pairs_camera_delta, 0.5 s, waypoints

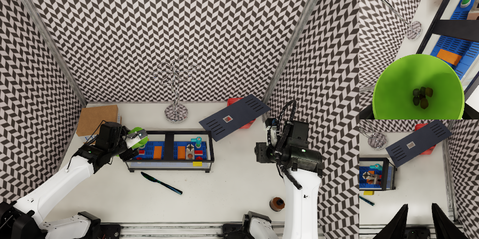R 310 115 703, 0 7 100, 100 -1 0, 46. L -205 91 825, 27 -11 96, 46 89 -3, 79. Camera 889, -1 -63 -78

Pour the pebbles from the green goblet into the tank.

R: position x=+0 y=+0 z=+0 rotation rx=-0.1 ry=+0.0 rz=+0.0 grip=+1 | L: position x=+4 y=-3 z=-3 rotation rx=+1.0 ry=+0.9 rz=+0.6 grip=-6
